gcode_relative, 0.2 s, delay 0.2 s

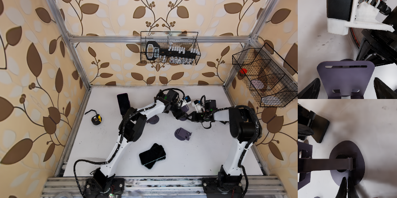R 415 -196 16, 40 65 -65, 26 -76 -60, 0. L 432 -153 68, 21 -70 -68, -96 -28 -1, 82. Camera -162 77 885, 65 -1 -76, -1 -100 0

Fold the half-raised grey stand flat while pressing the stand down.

T1 G91 G1 X-0.7 Y-0.4 Z-1.2 A-0.1 B0.4 C-0.1 S0.0
T2 G91 G1 X0.0 Y0.0 Z0.0 A0.0 B0.0 C0.0 S78.6
